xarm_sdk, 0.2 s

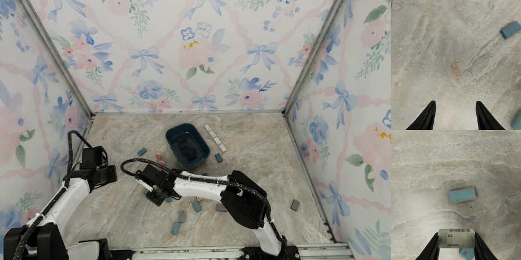R 235 135 64, 24 37 -90, 86 -51 2, 41. L 304 336 102, 49 10 -86, 21 -98 1, 47. Camera -113 -22 907, 63 -2 -78, -2 -100 0
right.set_servo_cartesian([234.7, 134.9, 63.6, 179.0, -26.1, 60.1])
right.set_gripper_position(390)
left.set_servo_cartesian([304.4, 336.3, 102.4, 179.6, -30.3, 12.6])
left.set_gripper_position(445)

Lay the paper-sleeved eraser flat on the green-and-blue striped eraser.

right.set_servo_cartesian([248.1, 153.1, 67.2, 179.5, -28.2, 64.8])
right.set_gripper_position(283)
left.set_servo_cartesian([290.0, 353.8, 103.1, 180.3, -29.9, 13.8])
left.set_gripper_position(451)
